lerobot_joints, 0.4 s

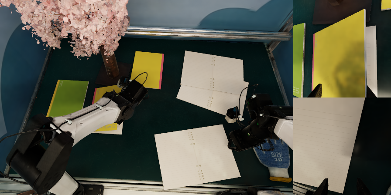R joints 1 81 49 -64 -8 -17, 197 -276 58, -8 14 -99, 32 -94 -15, 41. L joints -32 100 60 -35 -34 -22, 340 202 61, 49 37 -79, -1 -91 -43, 55. Camera 5 54 781, 46 2 -89, 5 -100 1
{"right_j1.pos": 1.3, "right_j2.pos": 80.9, "right_j3.pos": 49.4, "right_j4.pos": -63.6, "right_j5.pos": -7.8, "right_j6.pos": -17.1, "right_grip.pos": 44, "left_j1.pos": -32.2, "left_j2.pos": 99.9, "left_j3.pos": 59.9, "left_j4.pos": -35.5, "left_j5.pos": -34.1, "left_j6.pos": -21.7, "left_grip.pos": 59}

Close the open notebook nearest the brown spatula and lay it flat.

{"right_j1.pos": 1.3, "right_j2.pos": 81.0, "right_j3.pos": 49.7, "right_j4.pos": -64.0, "right_j5.pos": -7.6, "right_j6.pos": -17.1, "right_grip.pos": 44, "left_j1.pos": -33.9, "left_j2.pos": 101.3, "left_j3.pos": 62.2, "left_j4.pos": -36.2, "left_j5.pos": -32.3, "left_j6.pos": -24.2, "left_grip.pos": 60}
